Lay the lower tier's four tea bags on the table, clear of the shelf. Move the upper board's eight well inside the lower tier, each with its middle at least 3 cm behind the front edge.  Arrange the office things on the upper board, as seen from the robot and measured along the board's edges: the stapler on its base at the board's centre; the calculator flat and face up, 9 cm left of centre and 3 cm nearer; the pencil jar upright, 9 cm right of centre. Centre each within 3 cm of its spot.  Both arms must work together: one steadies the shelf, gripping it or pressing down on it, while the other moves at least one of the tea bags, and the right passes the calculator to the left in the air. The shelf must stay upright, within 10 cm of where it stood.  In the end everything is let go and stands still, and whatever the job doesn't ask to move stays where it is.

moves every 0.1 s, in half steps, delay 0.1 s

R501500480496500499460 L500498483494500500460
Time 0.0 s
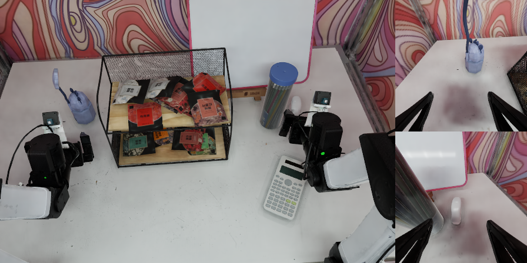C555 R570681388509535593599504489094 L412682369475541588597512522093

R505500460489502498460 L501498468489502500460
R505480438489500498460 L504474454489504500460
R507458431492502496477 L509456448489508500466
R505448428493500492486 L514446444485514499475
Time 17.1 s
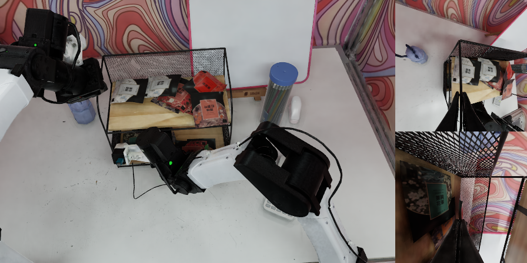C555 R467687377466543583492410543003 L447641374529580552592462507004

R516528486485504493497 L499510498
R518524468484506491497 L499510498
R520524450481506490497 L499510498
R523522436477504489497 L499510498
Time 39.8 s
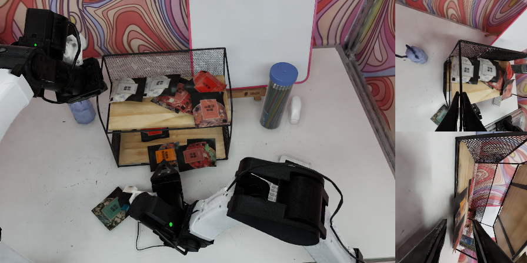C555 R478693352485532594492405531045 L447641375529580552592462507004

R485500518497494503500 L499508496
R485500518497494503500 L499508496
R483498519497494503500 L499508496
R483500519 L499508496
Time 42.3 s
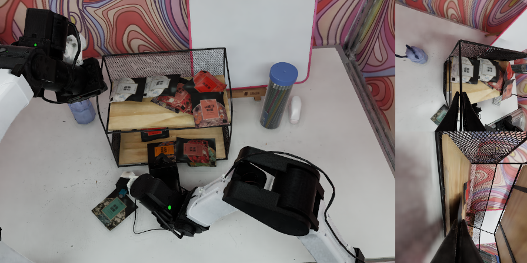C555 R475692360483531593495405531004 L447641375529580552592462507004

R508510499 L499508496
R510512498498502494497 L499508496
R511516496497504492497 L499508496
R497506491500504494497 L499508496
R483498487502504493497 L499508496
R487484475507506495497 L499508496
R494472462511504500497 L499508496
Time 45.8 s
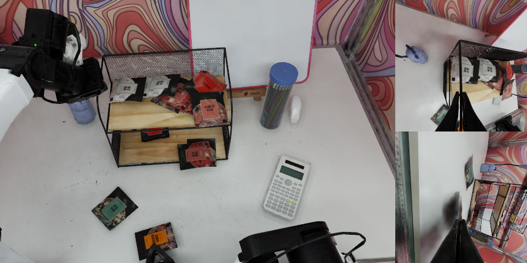C555 R475693301469538587486407535004 L447641375529580552592462507004

L499508496
L499508496
L499508496
L499508496
R513486484501500497540 L499508496
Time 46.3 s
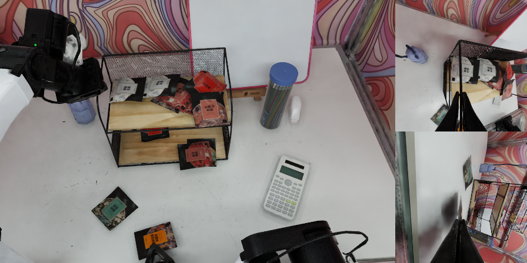C555 R475692301469538587487407535004 L447641375529580552592462507004

R525470470504502499540 L499508496
R527458458502504499530 L499508496
R523454451501506504500 L499508496
R516458496503510501500 L499508496
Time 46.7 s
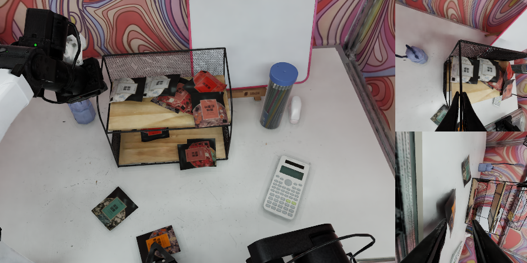C555 R477688296469537588488407535045 L447641375529580552592462507004

R513464542506512498500 L499508496
R515462594507520495500 L499508496
R514454627507526495500 L499508496
R515472639507526495500 L499508496
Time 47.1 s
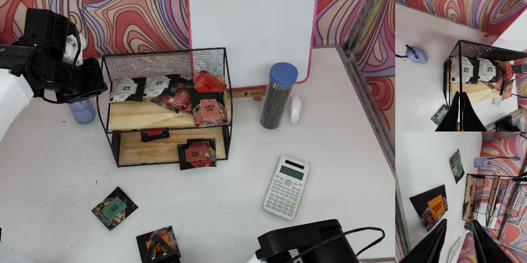C555 R479681306478535591493406535045 L447641375529580552592462507004

R515494635506524493500 L499508496
R518530630504522492500 L499508496
R517552628502522495500 L499508496
R516566626503520497500 L499508496
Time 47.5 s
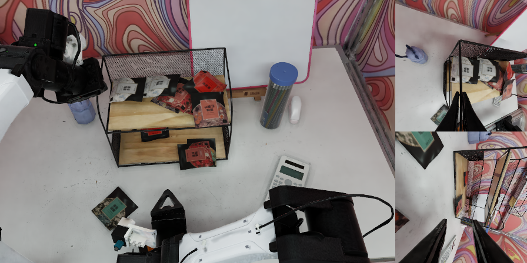C555 R484680330494533594499406533045 L447641375529580552592462507004

R515580622501518496500 L499508496
R510576590501512496500 L499508496
R503562561499506496500 L499508496
R493542526 L499508496
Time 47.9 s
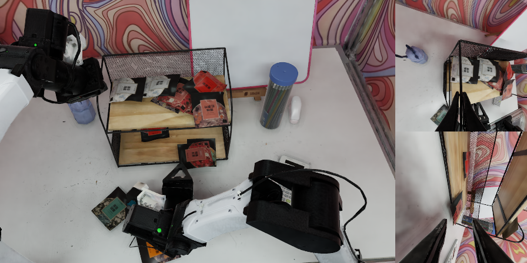C555 R489688348507531595502405531045 L447641375529580552592462507004

R485534505497494499500 L499508496
R489532500497494497500 L499508496
R493534498494494496500 L499508496
R495534498493496494500 L499508496
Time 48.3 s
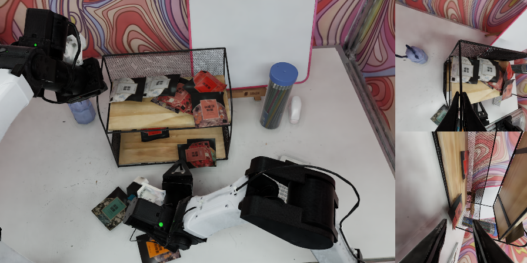C555 R488688349506530595504404529045 L447641375529580552592462507004

R495536498493496494500 L499508496
R497530497493496494500 L499508496
R495518498497496497500 L499508496
R496506499 L499508496
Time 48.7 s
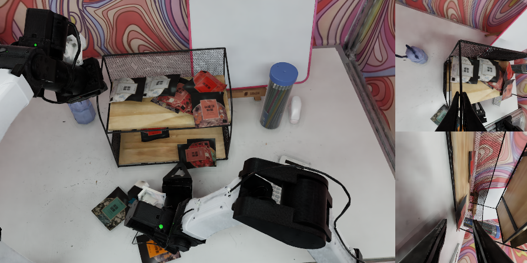C555 R488692348506532595500405532045 L447641375529580552592462507004

L499508496
L499508496
L499508496
L499508496
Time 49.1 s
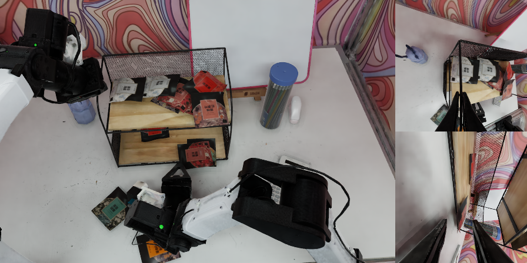C555 R487692349505532595501405532045 L447641375529580552592462507004

R501504508 L499508496
R500506517497498499500 L499508496
R502506523 L499508496
R503504526 L499508496
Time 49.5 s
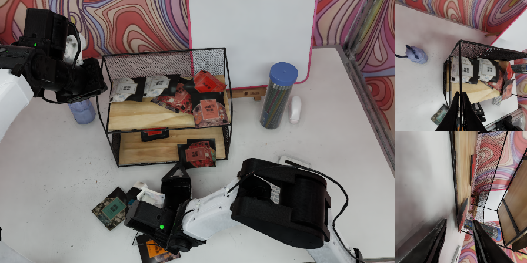C555 R487693349504533594499405533045 L447641375529580552592462507004

R500500530 L499508496
R495496527 L499508496
R495496527 L499508496
R495496527 L499508496
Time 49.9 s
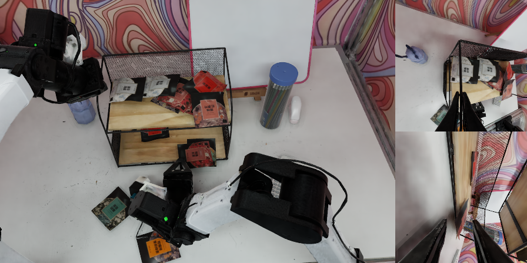C555 R488694353504533594499406533045 L447641375529580552592462507004

R501496525 L499508496
R504496524503502501500 L499508496
R504496516 L499508496
R501496508 L499508496
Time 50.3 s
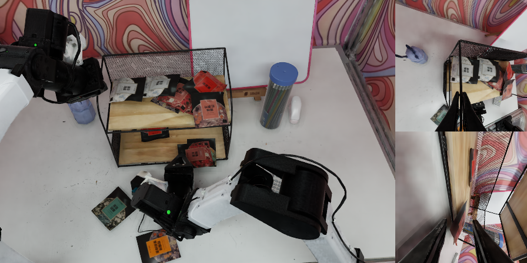C555 R488693357505533594499405533045 L447641375529580552592462507004

R499496504 L499508496
R499498503 L499508496
L499508496
L499508496
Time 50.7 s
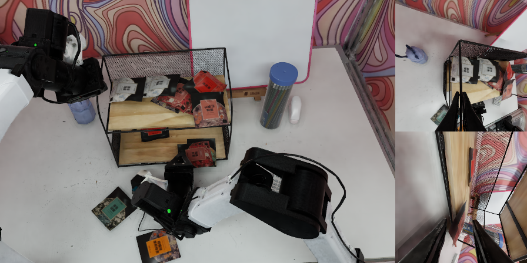C555 R488693357504532595499405532045 L447641375529580552592462507004

L499508496
R501496502 L499508496
L499508496
L499508496
L499508496
L499508496
R501498502501500502460 L499508496
R501498502501500502460 L499508496
R500498500500500500475 L499508496
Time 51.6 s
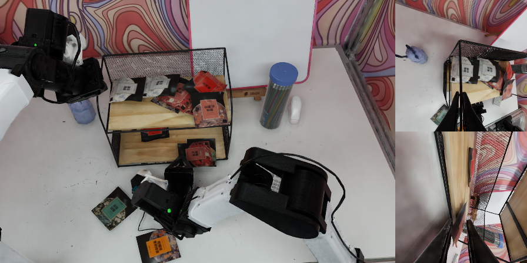C555 R488693358505531595501405531006 L447641375529580552592462507004

R502504499497500499494 L499508496
R501510497 L499508496
R501510496495498498500 L499508496
R501510497495498498500 L499508496
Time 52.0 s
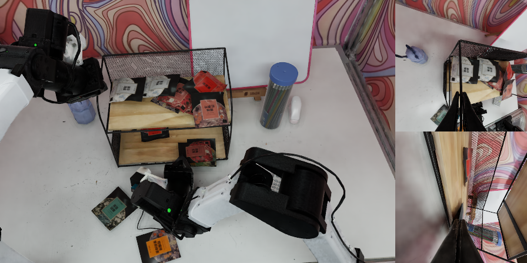C555 R488692358505530595501405530003 L447641375529580552592462507004

R501510497 L499508496
R502502499499500498497 L499508496
R502494499 L499508496
R503476497506500498497 L499508496
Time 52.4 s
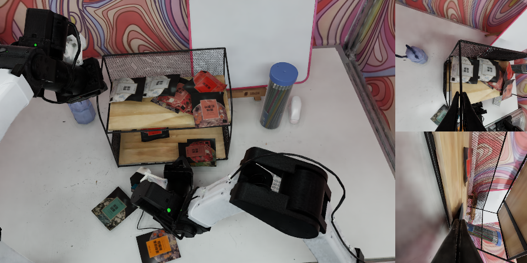C555 R488692358505530595501405530003 L447641375529580552592462507004

R505458496512500498497 L499508496
R508458482512500498497 L499508496
R512458468511502500498 L499508496
R504458437510498503498 L499508496
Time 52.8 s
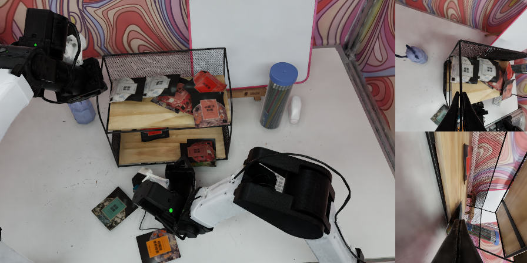C555 R490691357506530595497405530003 L447641375529580552592462507004

R496456408508494505498 L499508496
R483460389505488507498 L499508496
R477464389503486509497 L499508496
R460470408499484504497 L499508496
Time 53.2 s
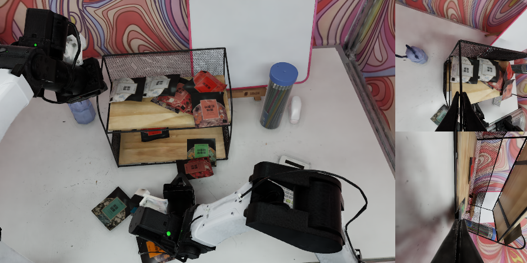C555 R487690340497533594493406533004 L447641375529580552592462507004

R440470424497482503497 L499508496
R408464440495480504497 L499508496
R389464447493476505497 L499508496
R392482456496478508497 L499508496
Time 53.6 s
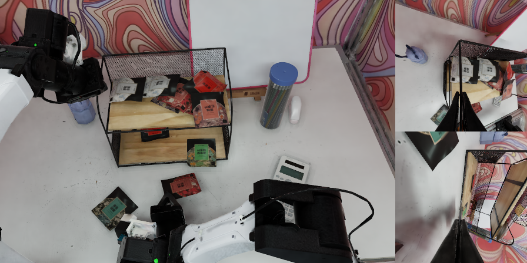C555 R476687329486539591490408537004 L447641375529580552592462507004

R404500465497480510497 L499508496
R442518481504490505497 L499508496
R468522493508496505497 L499508496
R480506497511500507497 L499508496
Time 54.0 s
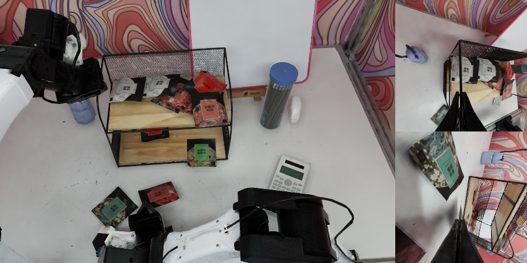C555 R468692325481542589487410541004 L447641375529580552592462507004

R480490499510500509497 L499508496
R482482498510500509497 L499508496
R482482498510500509497 L499508496
R482482498510500509497 L499508496
R482482498510500509497 L499508496
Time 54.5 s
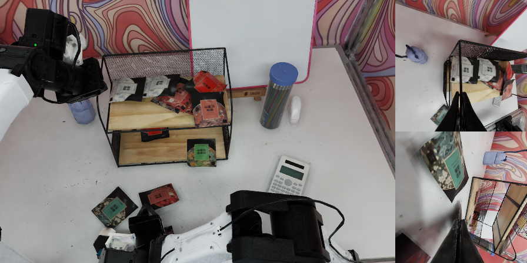C555 R468693325481542589487409540004 L447641375529580552592462507004

R484482497509500507497 L499508496
R489484498508500505497 L499508496
R492486501506500504497 L499508496
R494488502 L499508496
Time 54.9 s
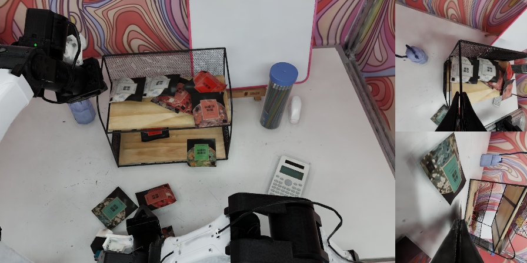C555 R466692324479539590490408537004 L447641375529580552592462507004

R497492503 L499508496
R499496503 L499508496
L499508496
L499508496
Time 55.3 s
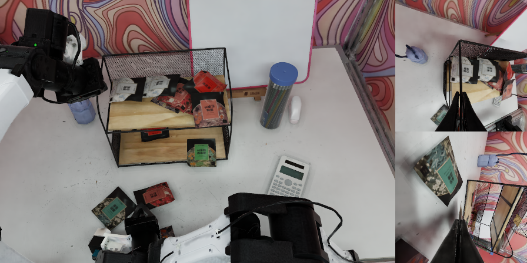C555 R465691325479538590490407536004 L447641375529580552592462507004

L499508496
R511480479502502499540 L499508496
R523462459504506499540 L499508496
R537456455504508501530 L499508496
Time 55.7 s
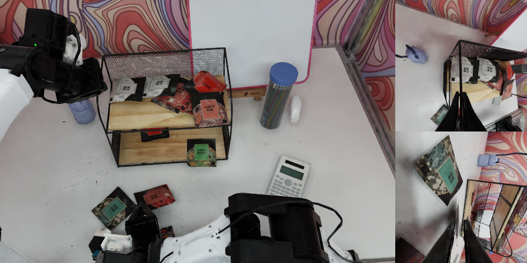C555 R466691323480537591489407536042 L447641375529580552592462507004

R546452462503510501500 L499508496
R552450513502512506500 L499508496
R548446557503514508500 L499508496
R566456593503518509500 L499508496
